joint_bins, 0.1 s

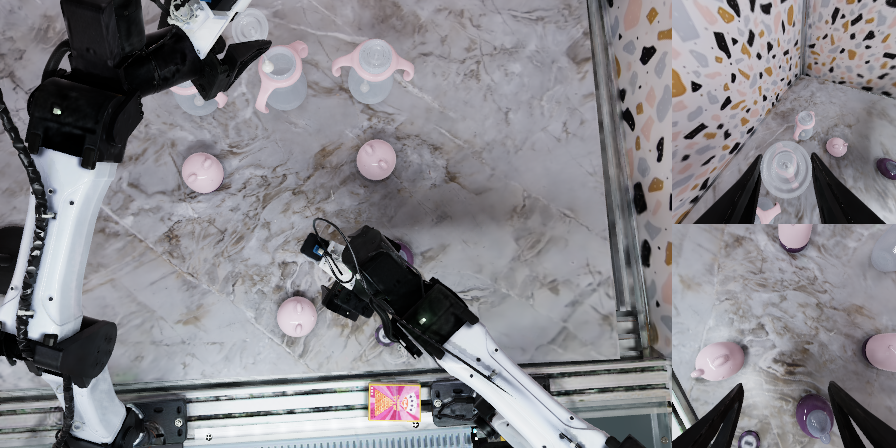R joints 41 81 50 -29 -9 -15, 242 -66 104, 29 44 -85, 85 -53 1, 85. L joints -20 127 138 -46 32 25, 525 34 320, 49 -73 -48, -85 -52 -6, 47. Camera 221 -45 943, 10 -2 -99, -6 -100 1

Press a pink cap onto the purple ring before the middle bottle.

135 131 133 122 129 131 229 128 130 129 129 127 125 117
